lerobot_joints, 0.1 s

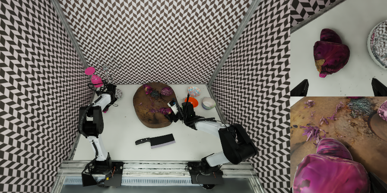R joints 20 86 38 11 -20 -15, 352 -115 103, 57 57 -59, 70 -71 -1, 83. L joints -1 110 80 -38 -28 -50, 437 382 96, 32 48 -82, 82 -57 -1, 93. Camera -112 46 882, 62 2 -78, 1 -100 -2
{"right_j1.pos": 20.1, "right_j2.pos": 86.0, "right_j3.pos": 37.5, "right_j4.pos": 11.2, "right_j5.pos": -20.0, "right_j6.pos": -14.5, "right_grip.pos": 88, "left_j1.pos": -1.0, "left_j2.pos": 109.6, "left_j3.pos": 79.9, "left_j4.pos": -37.6, "left_j5.pos": -28.3, "left_j6.pos": -50.1, "left_grip.pos": 99}

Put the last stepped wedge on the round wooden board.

{"right_j1.pos": 20.1, "right_j2.pos": 86.0, "right_j3.pos": 37.5, "right_j4.pos": 11.2, "right_j5.pos": -20.0, "right_j6.pos": -14.5, "right_grip.pos": 77, "left_j1.pos": 0.9, "left_j2.pos": 109.7, "left_j3.pos": 80.2, "left_j4.pos": -38.1, "left_j5.pos": -26.9, "left_j6.pos": -48.9, "left_grip.pos": 100}
